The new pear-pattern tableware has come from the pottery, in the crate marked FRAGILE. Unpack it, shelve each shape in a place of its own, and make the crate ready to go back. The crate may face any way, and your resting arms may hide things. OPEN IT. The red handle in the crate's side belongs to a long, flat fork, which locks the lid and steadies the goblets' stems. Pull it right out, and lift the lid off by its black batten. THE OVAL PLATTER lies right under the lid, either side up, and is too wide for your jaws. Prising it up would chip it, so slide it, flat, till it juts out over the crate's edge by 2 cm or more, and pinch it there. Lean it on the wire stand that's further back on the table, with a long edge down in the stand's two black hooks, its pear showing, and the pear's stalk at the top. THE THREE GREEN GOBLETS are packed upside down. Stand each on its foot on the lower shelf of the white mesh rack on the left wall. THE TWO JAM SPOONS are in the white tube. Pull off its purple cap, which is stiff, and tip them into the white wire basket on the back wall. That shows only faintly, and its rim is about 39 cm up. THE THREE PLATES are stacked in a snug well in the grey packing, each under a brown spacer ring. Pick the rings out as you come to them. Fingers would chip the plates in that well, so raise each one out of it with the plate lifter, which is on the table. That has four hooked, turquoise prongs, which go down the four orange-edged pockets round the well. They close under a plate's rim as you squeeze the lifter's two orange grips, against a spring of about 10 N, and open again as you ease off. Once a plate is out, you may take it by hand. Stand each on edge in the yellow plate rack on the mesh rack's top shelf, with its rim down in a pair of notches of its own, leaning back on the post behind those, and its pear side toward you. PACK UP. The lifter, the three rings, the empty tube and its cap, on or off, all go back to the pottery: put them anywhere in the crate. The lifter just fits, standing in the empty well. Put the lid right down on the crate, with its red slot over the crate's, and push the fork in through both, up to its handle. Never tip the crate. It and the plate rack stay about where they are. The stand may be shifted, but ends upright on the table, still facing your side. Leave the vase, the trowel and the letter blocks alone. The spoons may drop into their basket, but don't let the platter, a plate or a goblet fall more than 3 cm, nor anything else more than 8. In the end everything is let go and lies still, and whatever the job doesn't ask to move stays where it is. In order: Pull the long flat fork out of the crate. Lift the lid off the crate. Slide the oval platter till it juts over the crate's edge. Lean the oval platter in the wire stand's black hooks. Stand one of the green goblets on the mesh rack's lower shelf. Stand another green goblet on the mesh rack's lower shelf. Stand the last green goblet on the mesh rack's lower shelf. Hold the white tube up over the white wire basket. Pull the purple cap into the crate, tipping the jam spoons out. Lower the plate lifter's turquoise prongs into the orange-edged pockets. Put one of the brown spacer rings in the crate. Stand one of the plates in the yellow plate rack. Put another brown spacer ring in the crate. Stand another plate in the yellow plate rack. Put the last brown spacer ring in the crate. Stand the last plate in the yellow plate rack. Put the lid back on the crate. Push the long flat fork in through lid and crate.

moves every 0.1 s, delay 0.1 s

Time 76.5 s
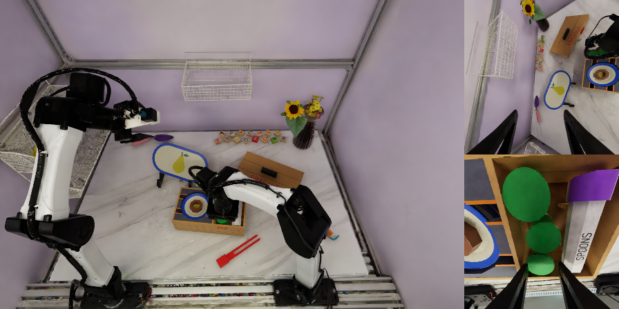C550 R491697340498600502599502488044 L438620381554566552506559419064

R504513500
R506512499499499496500
R507512499499500496500
R507512499499500496486
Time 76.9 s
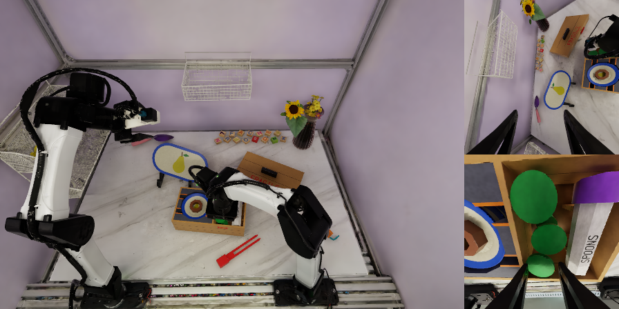C550 R490698341496600503599505488044 L438620381554566552506559419064

R507512499499500496486
R508512499499500495492
R509512499499500494500
R509512499499500494500
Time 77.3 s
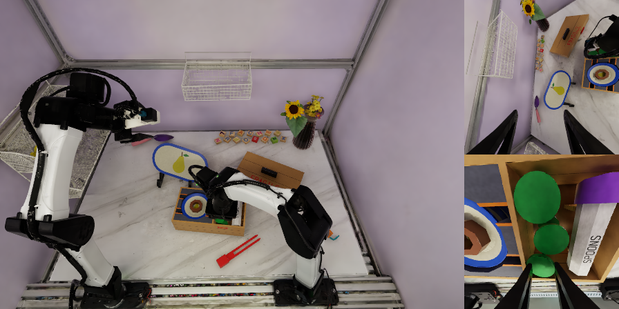C550 R489697341494600503599506488032 L438620381554566552506559419064

R509512499499500494500
R509512498499500495500
R509512499499500494500
R514498496498500493500
R518483493496500492500
R519469492496500491500
R516456494497500493500
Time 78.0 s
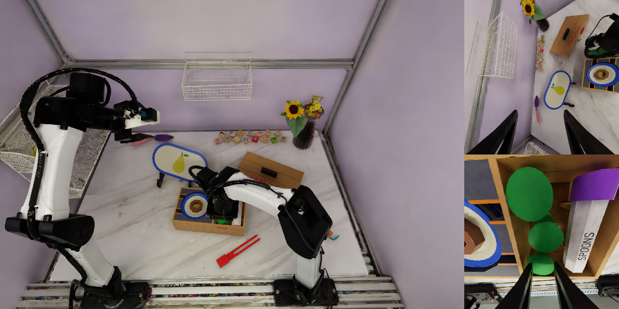C550 R492696340499600501599501488031 L438620381554566552506559419064

R506446499500499499500
R503443500501498501500
R490438511507492508500
R478434522513487515500
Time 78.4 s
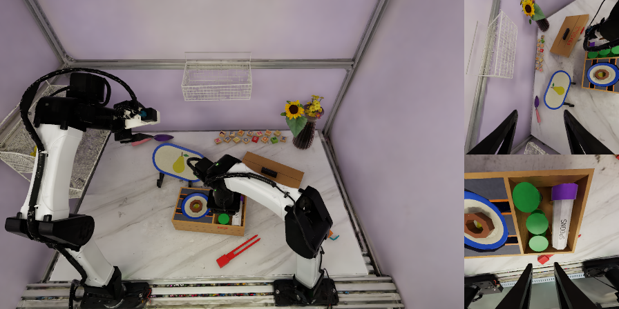C550 R493683340502600501599499489031 L438620381554566552506559419064

R468437531520478524500
R464441535525471529500
R461441537530466534500
R456434541534462539500
